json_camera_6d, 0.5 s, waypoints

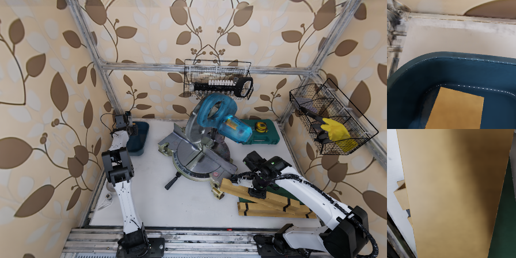R 272 289 778, -2 64 77, 31 -73 61, 30. L -398 3 1103, -7 -8 99, 100 -4 7, 26. Camera 909, 2 -65 -76
{"right": {"position": [0.272, 0.289, 0.778], "rotation": [-0.951, -0.250, 0.180, 0.307, -0.730, 0.611], "gripper": 0.030}, "left": {"position": [-0.398, 0.003, 1.103], "rotation": [-0.035, -0.996, -0.082, 0.997, -0.041, 0.072], "gripper": 0.026}}

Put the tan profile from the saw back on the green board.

{"right": {"position": [0.340, 0.278, 0.792], "rotation": [-0.991, -0.109, 0.078, 0.134, -0.754, 0.643], "gripper": 0.009}, "left": {"position": [-0.396, 0.019, 1.119], "rotation": [-0.041, -0.998, -0.052, 0.997, -0.044, 0.068], "gripper": 0.045}}
